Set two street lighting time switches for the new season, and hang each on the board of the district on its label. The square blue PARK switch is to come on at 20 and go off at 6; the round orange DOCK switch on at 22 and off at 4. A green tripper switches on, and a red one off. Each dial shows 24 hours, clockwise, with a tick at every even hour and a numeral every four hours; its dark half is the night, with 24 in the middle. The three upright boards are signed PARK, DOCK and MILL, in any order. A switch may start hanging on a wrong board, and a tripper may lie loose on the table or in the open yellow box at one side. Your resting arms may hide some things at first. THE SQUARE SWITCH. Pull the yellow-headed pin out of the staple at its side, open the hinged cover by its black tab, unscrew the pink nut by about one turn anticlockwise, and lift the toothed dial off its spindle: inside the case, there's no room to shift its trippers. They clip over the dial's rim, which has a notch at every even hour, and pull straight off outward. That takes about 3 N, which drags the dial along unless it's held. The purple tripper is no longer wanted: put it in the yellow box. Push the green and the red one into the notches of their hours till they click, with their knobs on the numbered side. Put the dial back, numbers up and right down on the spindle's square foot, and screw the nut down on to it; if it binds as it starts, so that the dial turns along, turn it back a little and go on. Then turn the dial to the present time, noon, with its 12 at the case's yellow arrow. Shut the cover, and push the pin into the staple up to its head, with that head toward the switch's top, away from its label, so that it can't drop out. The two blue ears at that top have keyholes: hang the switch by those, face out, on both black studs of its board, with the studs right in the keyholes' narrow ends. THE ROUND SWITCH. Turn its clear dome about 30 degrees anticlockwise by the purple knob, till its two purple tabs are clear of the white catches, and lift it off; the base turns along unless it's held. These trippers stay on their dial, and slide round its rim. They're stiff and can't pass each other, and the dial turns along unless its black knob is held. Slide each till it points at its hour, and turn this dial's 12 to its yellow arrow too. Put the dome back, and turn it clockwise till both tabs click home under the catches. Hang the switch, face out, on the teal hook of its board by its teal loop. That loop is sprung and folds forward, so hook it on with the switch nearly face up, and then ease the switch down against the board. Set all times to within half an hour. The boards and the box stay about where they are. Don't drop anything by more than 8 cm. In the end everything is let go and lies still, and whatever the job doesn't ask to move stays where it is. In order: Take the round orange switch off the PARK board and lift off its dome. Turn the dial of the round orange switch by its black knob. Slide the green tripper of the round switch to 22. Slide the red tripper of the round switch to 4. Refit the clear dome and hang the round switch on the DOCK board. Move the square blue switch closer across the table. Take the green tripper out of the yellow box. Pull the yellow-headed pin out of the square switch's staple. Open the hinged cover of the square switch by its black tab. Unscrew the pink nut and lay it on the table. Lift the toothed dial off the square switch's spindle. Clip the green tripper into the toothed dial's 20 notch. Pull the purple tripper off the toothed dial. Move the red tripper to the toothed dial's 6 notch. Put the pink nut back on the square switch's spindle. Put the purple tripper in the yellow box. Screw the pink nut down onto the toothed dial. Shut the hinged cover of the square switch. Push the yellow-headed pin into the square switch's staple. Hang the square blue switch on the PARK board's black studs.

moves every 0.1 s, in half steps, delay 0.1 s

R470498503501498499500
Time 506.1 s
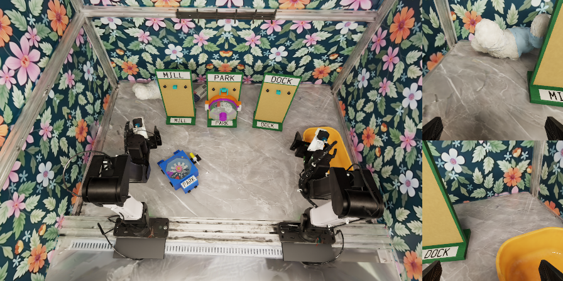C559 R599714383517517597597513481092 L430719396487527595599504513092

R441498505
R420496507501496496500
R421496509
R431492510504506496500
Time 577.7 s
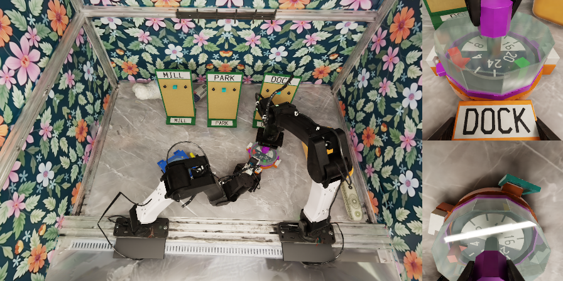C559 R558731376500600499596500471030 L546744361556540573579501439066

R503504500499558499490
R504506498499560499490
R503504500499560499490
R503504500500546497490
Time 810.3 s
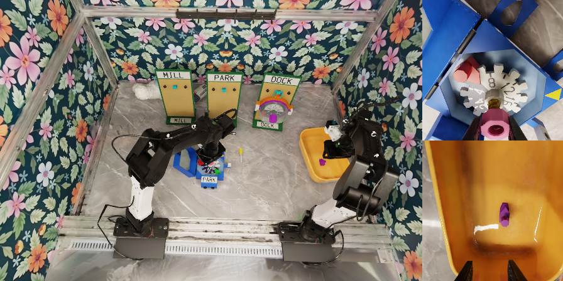C559 R615720362495599513599503511033 L500734363500600499582501557025

R443468502518464501500 L497506497
R438476502520460502500 L497504497
R449480505518466501500 L497504497
R447474508521464501500 L497504497
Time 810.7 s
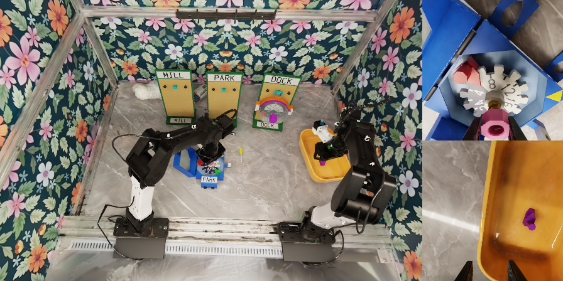C559 R604717360490598515595505530033 L500734363500600499582501557025

R441472511523460502500 L497504497
R452476510520468502500 L497504497
R445474509521464503511 L497504497
R438474508524462503511 L497504497
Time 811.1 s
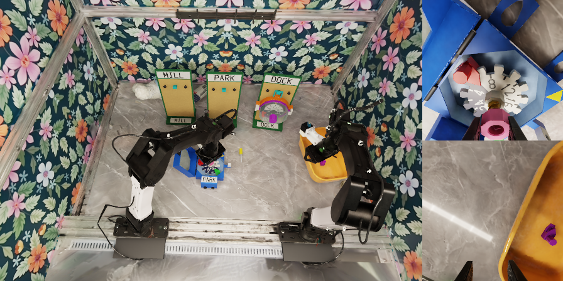C559 R595716358485597516588506546036 L500734363500600499582501557025

R448478509520468502507 L497504497
R448474512521468503509 L497504497
R454474515521470503508 L497504497
R448476512521468503500 L497504497
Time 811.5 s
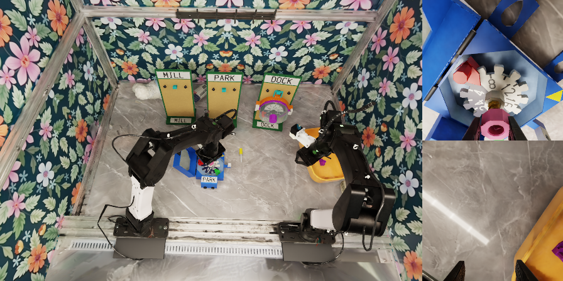C559 R585715357480597516579506560050 L500734363500600499582501557025

R464476513521476503500 L497504497
R472478515521480503500 L497504497
R475478518520484502500 L497504497
R472478518520482502500 L497504497
